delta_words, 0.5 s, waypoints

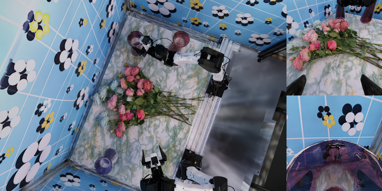R -42 1034 394, -84 10 53, 54 -1 84, 73. L 46 1000 -246, -22 43 87, 97 3 23, 92. Camera 1210, 0 100 6, 100 0 0

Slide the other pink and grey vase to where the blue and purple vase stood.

R left 1 down 4 near 5 ccw 1 close 10 L right 31 up 8 away 18 tipnear 1 cw 10 tipright 2 open 1
